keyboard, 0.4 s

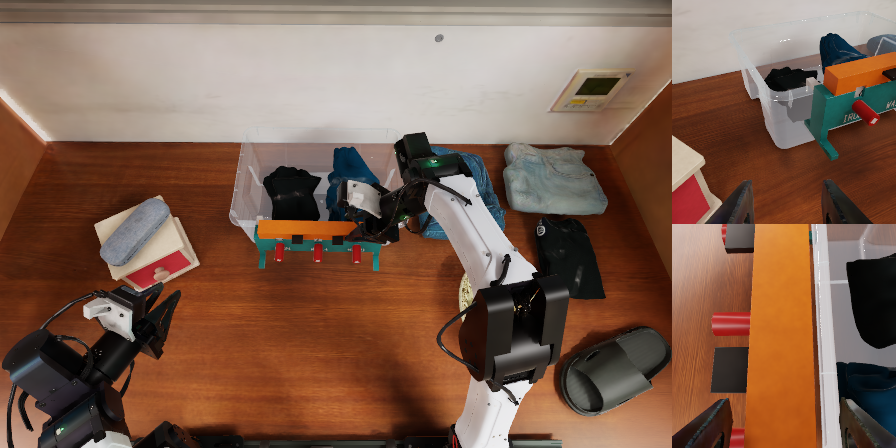R 37 645 340, -68 74 0, 1 1 100, 48. L -280 601 189, 40 26 88, 91 -1 -41, 32. Camera 820, 1 88 47, 100 -1 0

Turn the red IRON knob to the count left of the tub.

R> d1 r34 s40 k2 L> x1
